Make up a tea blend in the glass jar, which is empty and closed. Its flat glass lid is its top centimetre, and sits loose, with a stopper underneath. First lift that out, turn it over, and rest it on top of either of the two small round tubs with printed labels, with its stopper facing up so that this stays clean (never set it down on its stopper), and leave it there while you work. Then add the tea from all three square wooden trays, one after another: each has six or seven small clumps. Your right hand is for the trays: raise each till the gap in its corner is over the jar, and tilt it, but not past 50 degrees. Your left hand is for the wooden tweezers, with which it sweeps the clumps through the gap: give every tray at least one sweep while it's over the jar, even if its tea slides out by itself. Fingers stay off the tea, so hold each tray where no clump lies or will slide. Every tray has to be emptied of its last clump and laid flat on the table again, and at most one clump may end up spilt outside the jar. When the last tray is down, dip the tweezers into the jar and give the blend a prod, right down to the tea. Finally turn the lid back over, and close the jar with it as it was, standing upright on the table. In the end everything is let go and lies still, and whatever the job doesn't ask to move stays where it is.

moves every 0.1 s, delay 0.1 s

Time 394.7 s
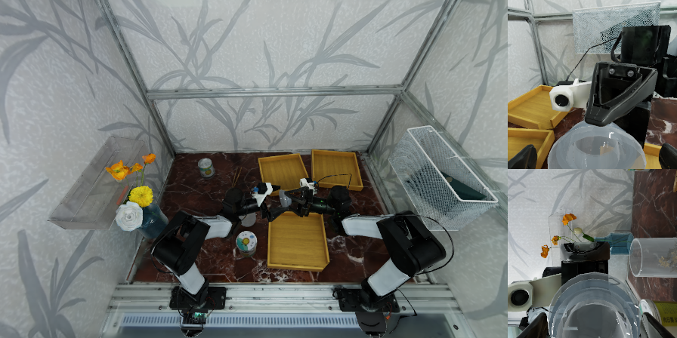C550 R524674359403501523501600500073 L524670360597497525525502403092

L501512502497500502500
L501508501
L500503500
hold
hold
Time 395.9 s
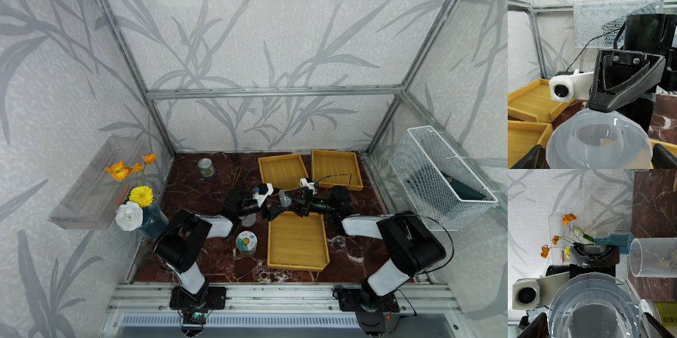C550 R524674359403501523501600500073 L524674360597500525525500403079

L500500500500500500490
L499500500500500500490
L500500500500500500495
L500500500500500500495
L500500499500500500495
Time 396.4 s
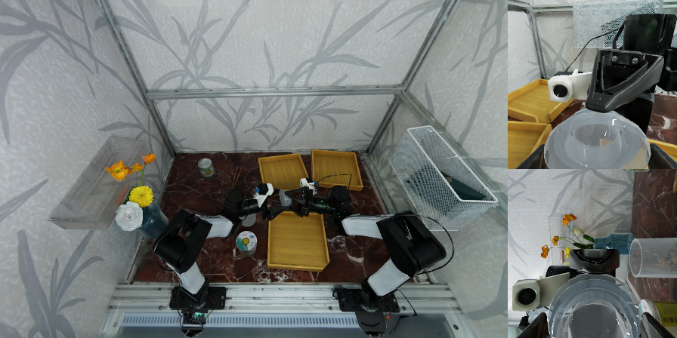C550 R524674359403501523501600500073 L524674360597500525525500403073

L500500500500500500505
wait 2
R500500501500500500520
R500500501500500500520
R500501500500500500513
R500503499 L499498500
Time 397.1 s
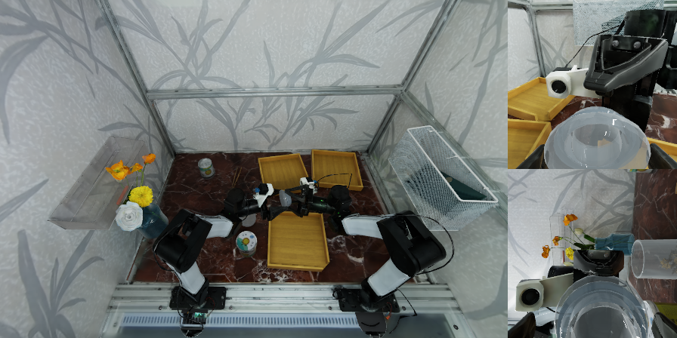C550 R524673359403500523501600501092 L524674360597501525525499403073

R500504499 L499497500
R500504499 L500497499
R504504502499501500500 L494497498
R508504505499503500500 L488497497501499500500
R517505511499506500500 L484498496498498504500
R523505516498508499500 L480498496496496508500
R527506518498509499500 L479497497492494512500
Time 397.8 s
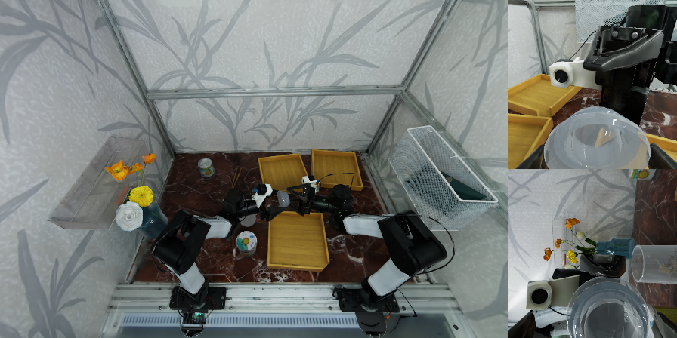C550 R527672362404499527500600503092 L522675360596503527527498404073

R526507516497508499500 L479500498489492516500
R522507513497507499500 L479507500486491519500
R518506510497506499500 L478509504484489521500
R513506506497504499500 L476510504483488522500
R510507504497503499500 L475511502482488523500
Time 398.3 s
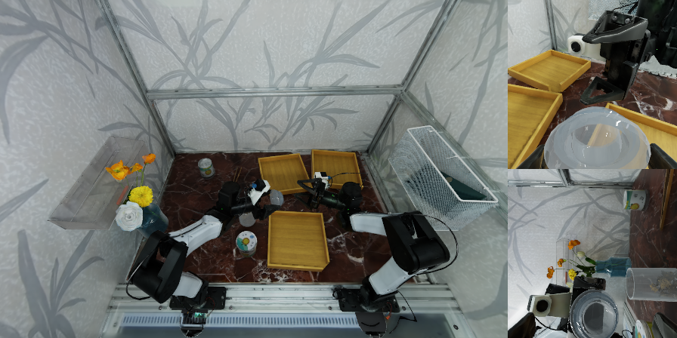C550 R537672370408499538500600503092 L515673360591524534536494407073

R505507501497501499500 L474511500482488523500
R502507499 L473510499483488523500
R500506498 L472509498483488523500
R500506498 L471507497483488523500
R500507498 L471506496483488523500
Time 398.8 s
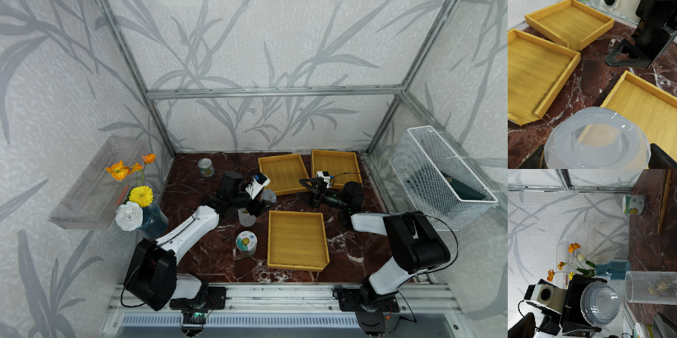C550 R538672371408499540500600503092 L508675362575553539552489415073

R500506498 L472509495482488523500
R500505498 L472514494481488524500
R500504498 L471515493481488524500
R500503499 L471512492481488523500
L472510491481488523500
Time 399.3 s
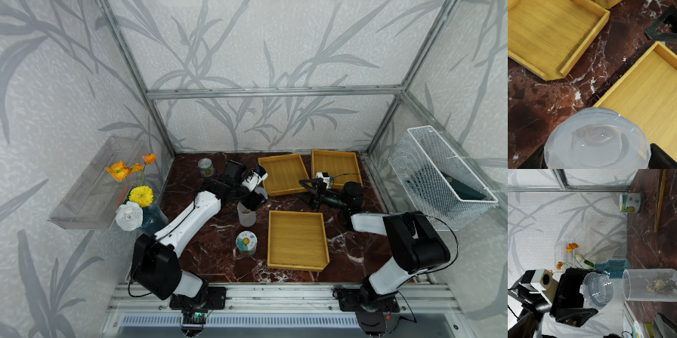C550 R538674370408501539501600500092 L499676365549579537568492427073

L472509491481487522500
L472509490481487522500
L472509488481487521500
L473508488482488520500
L475508487484489518500
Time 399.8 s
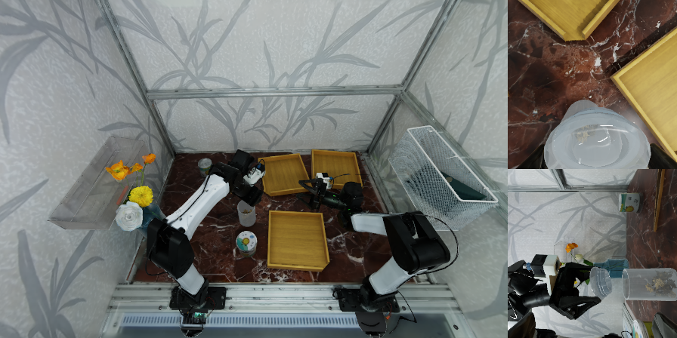C550 R538674370408501539501600500092 L492678366527592527577496436073

L477508486485490516500
L481509486487492513500
L485509487488493511500
L488508488490495508500
L491507490492496507500
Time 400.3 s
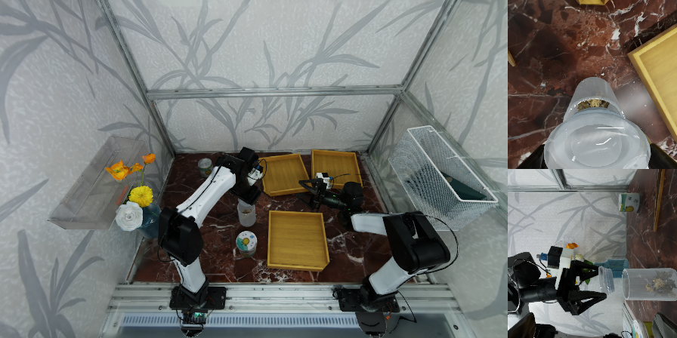C550 R538674370408501539501600500092 L488681365511598516581501442073

L492507490493497505500
L493507491494497505500
L494505492494497504500
L494504491495497503500
L495502491495497503500
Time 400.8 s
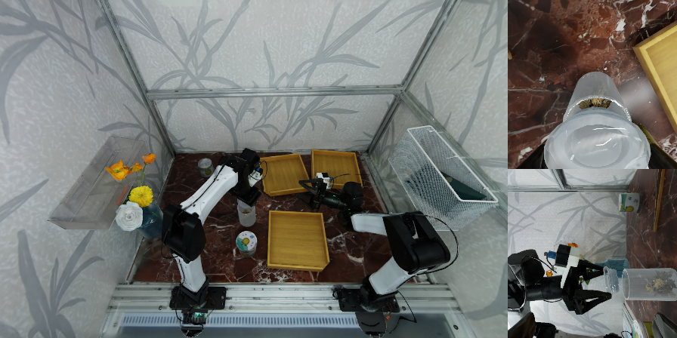C550 R538674370408501539501600500092 L487684365507599513582501442073

L495500491496497503500
L495500491496497503500
L495500491496497503500
L495500493496498502500
L496500495497498501500
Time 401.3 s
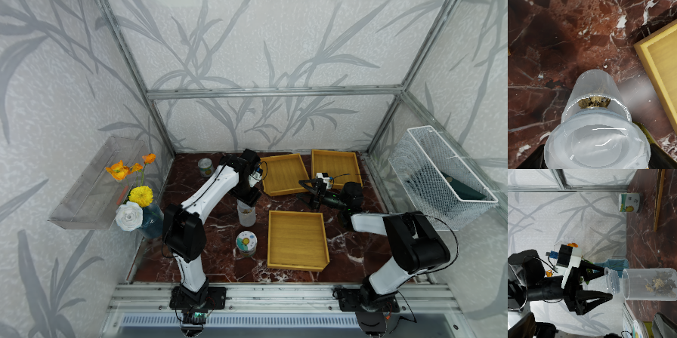C550 R538674370408501539501600500092 L486684364506599511583501444073

L498500498
hold
hold
hold
hold
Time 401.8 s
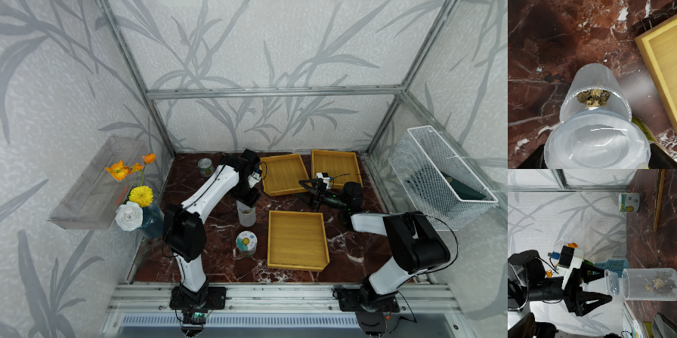C550 R538674370408501539501600500092 L486684363505599509583501445073

L500505501499500501500
L500510502497500501500
L500514502496500502500
L500515501496500502500
L501510500497501501500
L500508500498501501500
L500509500498501501500
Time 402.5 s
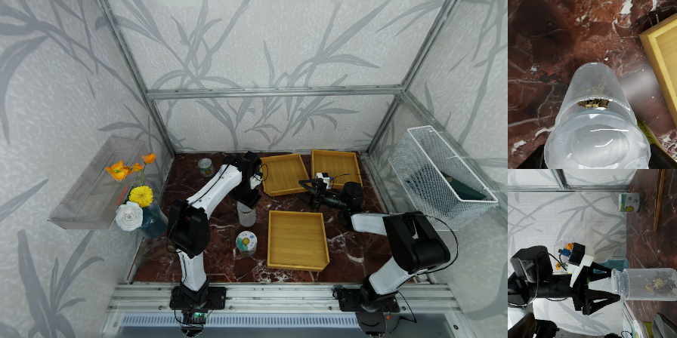C550 R538674370408501539501600500092 L486689363502600505583501445073

L500510500497501501500
L500511500497501502500
L500511500497501502500
L500508500
L500504500
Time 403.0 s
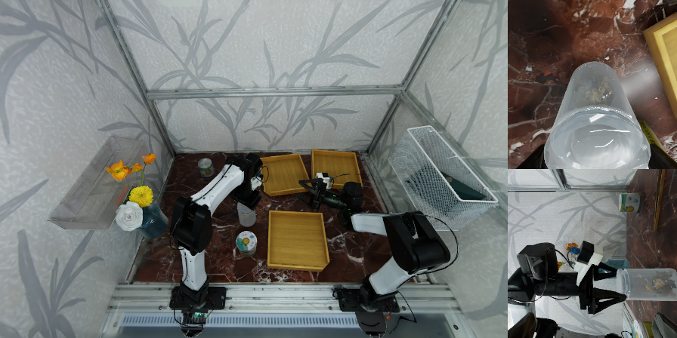C550 R538674370408501539501600500092 L486692363501600501583500445073

hold
hold
hold
L499501500500500500520
L499501500500500500520
L500501500500500500513
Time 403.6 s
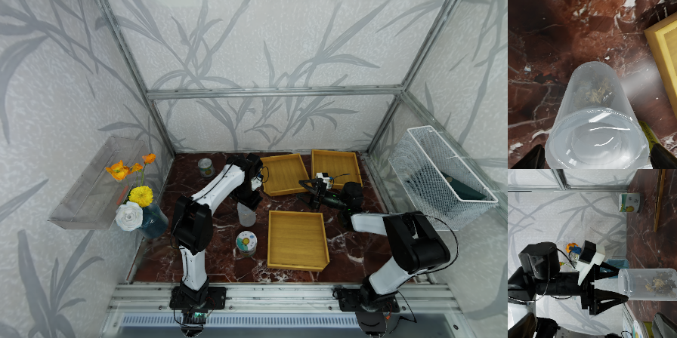C550 R538674370408501539501600500092 L486693363500600501583500445085

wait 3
L499496500502500499500
L499490499503500498500
L499479498506500497500
L499469497509500495500
L499462497511500494500
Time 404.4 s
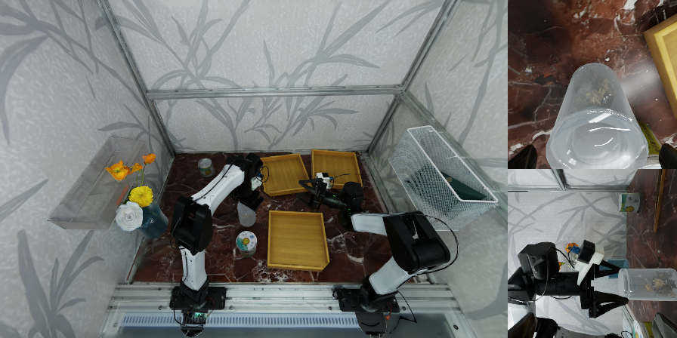C550 R538674370408501539501600500092 L486691364501600502583500445092

L498461497511500494500
L499470498509500495500
L499477499507500496500
L500484499505500498500
L499487499503500498500
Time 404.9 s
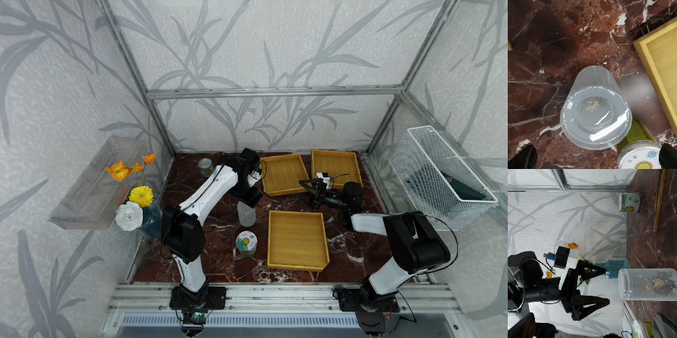C550 R538674370408501539501600500092 L486682363506599512583501445092

L499489498503500499500
L499489499503500498500
L499489499503500498500
L499489499
L499490498
L500493499
L500497499
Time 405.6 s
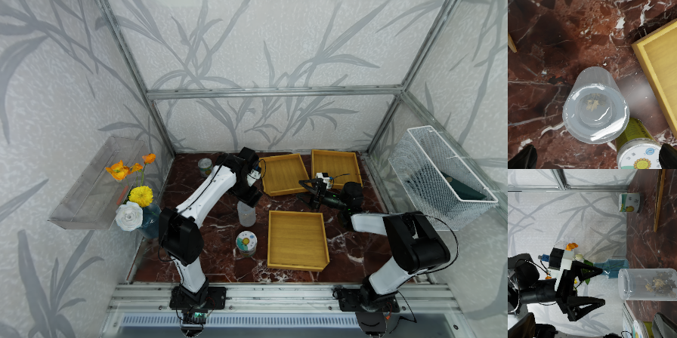C550 R538674370408501539501600500092 L486679363508599515583502445092

hold
hold
hold
hold
hold
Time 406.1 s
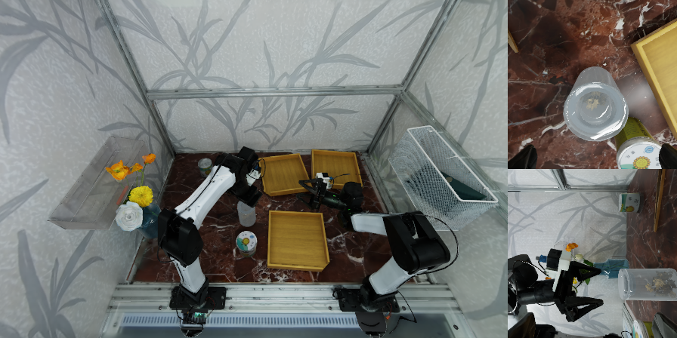C550 R538674370408501539501600500092 L486679363508599515583502445092

hold
hold
hold
hold
hold
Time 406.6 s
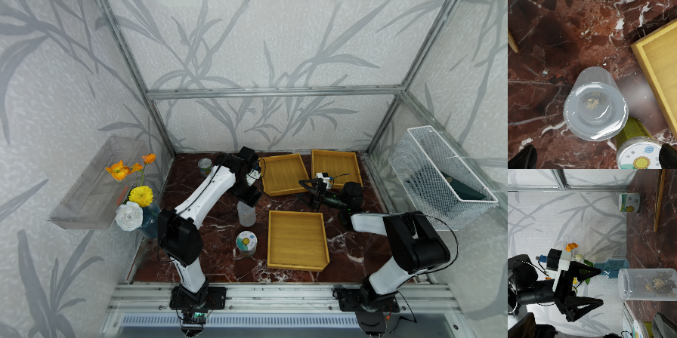C550 R538674370408501539501600500092 L486679363508599515583502445092

hold
hold
hold
hold
hold
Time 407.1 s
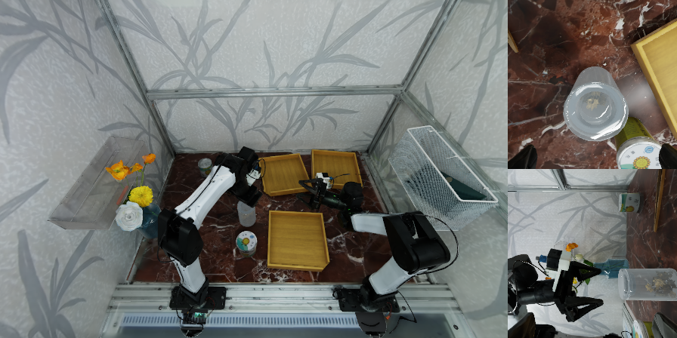C550 R538674370408501539501600500092 L486679363508599515583502445092

done
